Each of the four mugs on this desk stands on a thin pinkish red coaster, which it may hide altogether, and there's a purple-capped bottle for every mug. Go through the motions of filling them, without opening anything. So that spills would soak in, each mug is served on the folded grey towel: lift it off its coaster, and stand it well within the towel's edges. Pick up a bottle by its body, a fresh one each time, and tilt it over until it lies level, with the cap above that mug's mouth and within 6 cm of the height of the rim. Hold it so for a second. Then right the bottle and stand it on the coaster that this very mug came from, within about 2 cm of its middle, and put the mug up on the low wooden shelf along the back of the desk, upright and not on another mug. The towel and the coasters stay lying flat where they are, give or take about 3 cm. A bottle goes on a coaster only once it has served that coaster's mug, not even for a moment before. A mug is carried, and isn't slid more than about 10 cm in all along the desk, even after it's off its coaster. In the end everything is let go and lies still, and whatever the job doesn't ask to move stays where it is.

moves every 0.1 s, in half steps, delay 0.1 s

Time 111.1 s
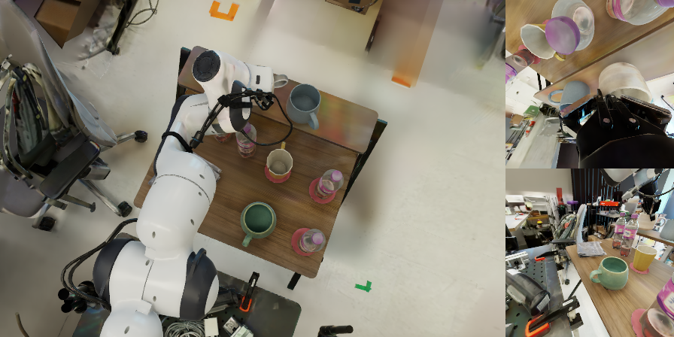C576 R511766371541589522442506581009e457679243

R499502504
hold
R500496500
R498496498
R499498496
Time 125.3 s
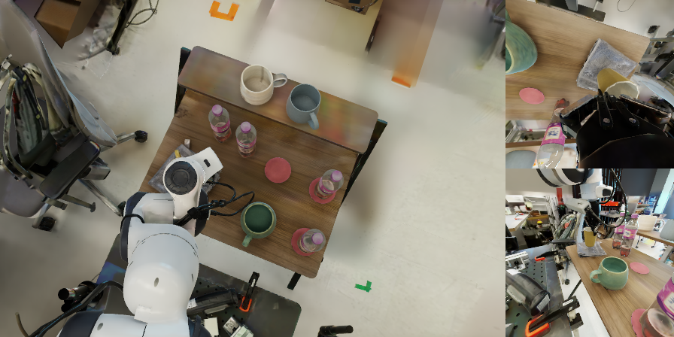C576 R456785315493597525402488519007e461644218

R497510516507494497494
R497512516507494497494
R498506514507494497494
R498500514505494497494
R498496514505494495494
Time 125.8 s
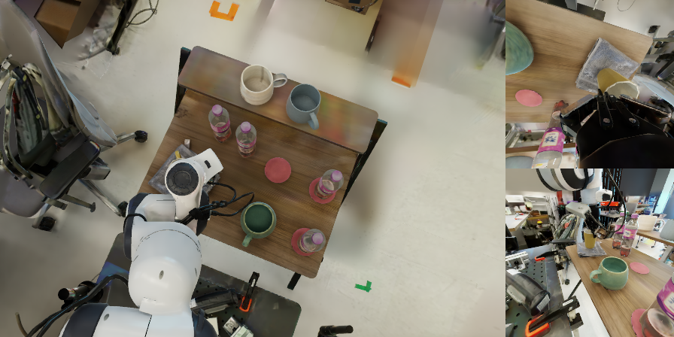C576 R455789316493597525402488518007e461646220

R498492514505494495494
R498492512505496495494
R498492512505496497494
R499492508505496497494
R499494506
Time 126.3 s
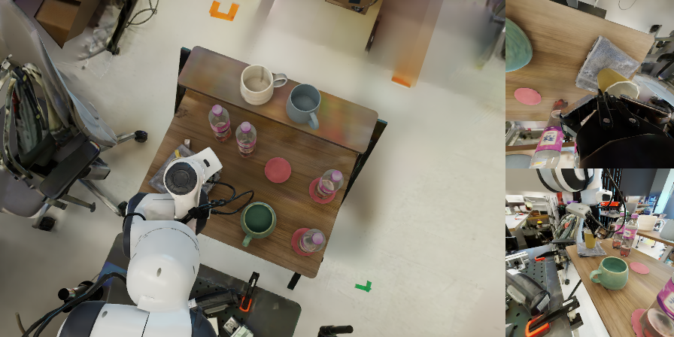C576 R455789317493596526402489518007e461647220

R502496500
R502496498
R501496496
R501496496
R501496496
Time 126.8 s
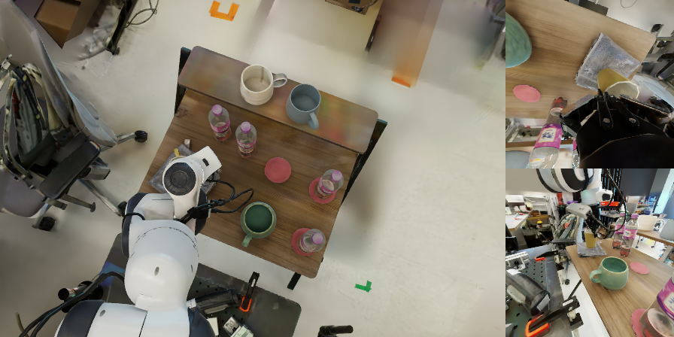C576 R455788318494596527402489516007e460647221

R501496496
R501496496
R499498496
R499498496
R499500496
R499500496
R499500494
R499500494
R499500496
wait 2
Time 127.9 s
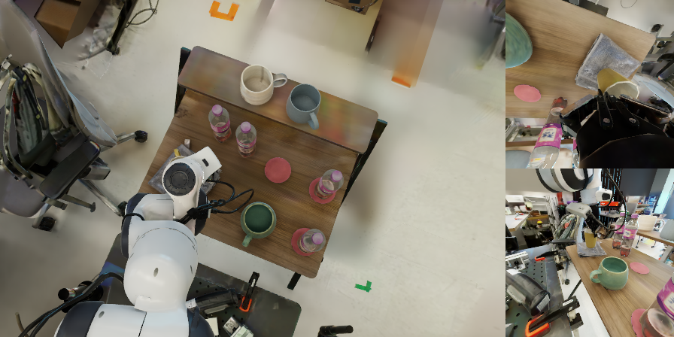C576 R455788317494596527402490516007e460646220

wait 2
R500512500
R500522500
R500522500500500500538
R499520504500500500538
R499516508502500500535
R497514506500500500526
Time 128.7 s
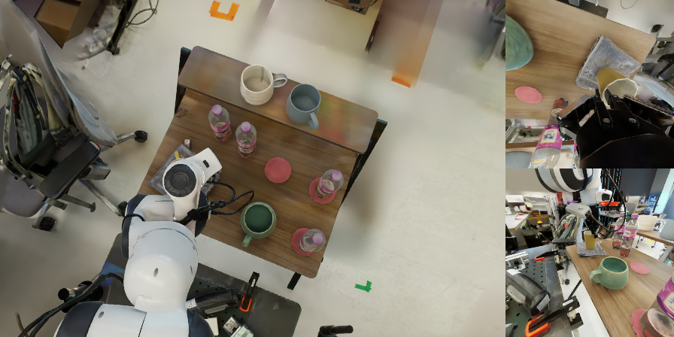C576 R455788317494596527402490516023e460646220

R498494502500500500516
R498474498500500500507
R499454492
R499440482
R508444477498498500500
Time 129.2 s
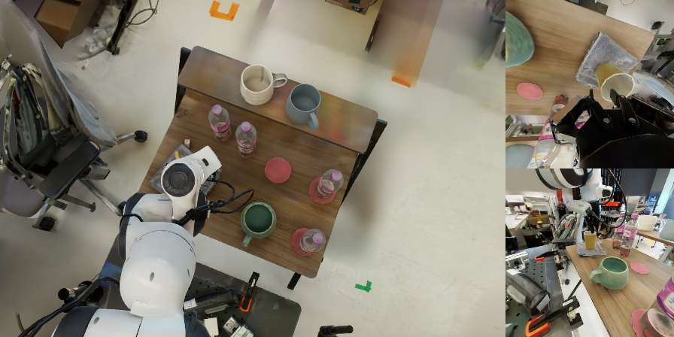C576 R456785318495596529402490517045e459645219

R520452477500498500500
R544464492509500496500
R566474506516500493500
R559486511516500493500
R567494520518500491500
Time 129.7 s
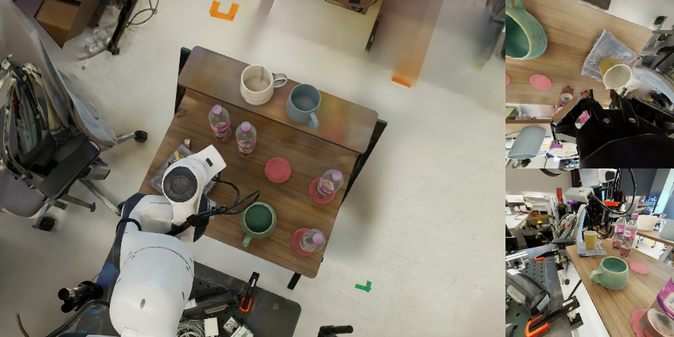C576 R462774318497594534402491517045e458639211

R574498528520500491500
R583500535524500490500
R564506528518498493500
R565516532518498493500
R565520536518496493500
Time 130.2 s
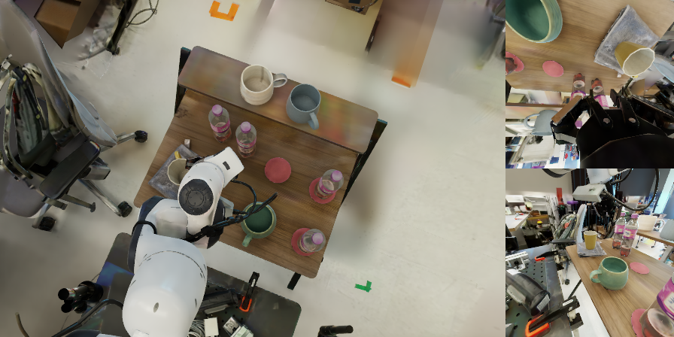C576 R475769322504589546402495518045e461640211

R566520540518496493500
R562522542516496493500
R556524540515496495540
R546526539515496495540
R536528535513496496540
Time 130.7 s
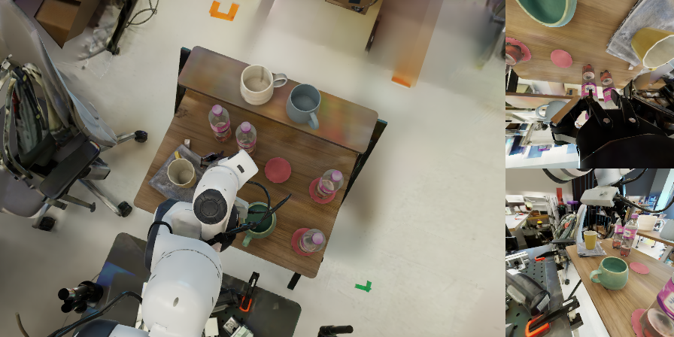C576 R486768325508583555402498518052e464642212

R531528530511496496531
R525528529509496496522
R520526526509494497512
R520526526507494497500
R518528524506494499500
